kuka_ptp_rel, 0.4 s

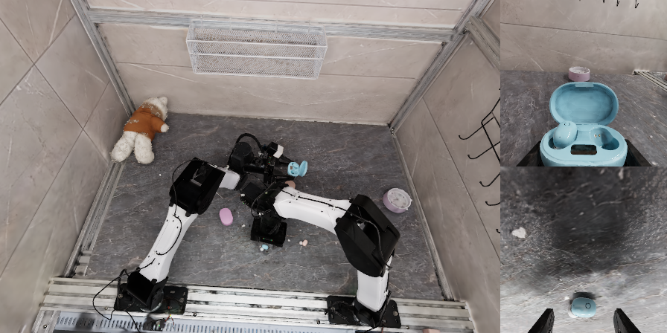R joints 53 114 76 -59 -11 61, 178 -21 28, -22 3 -98, -17 -99 0, 50. L joints -28 149 91 63 70 -10, 418 -98 99, -14 -99 4, -99 15 9, 59. Camera -84 40 869, 55 1 -83, 5 -100 3

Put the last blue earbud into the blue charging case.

R: PTP_REL {A1 0.16, A2 0.15, A3 0.24, A4 -0.14, A5 0.28, A6 0.09}
R: GRIP(49.8)
L: GRIP(48.9)
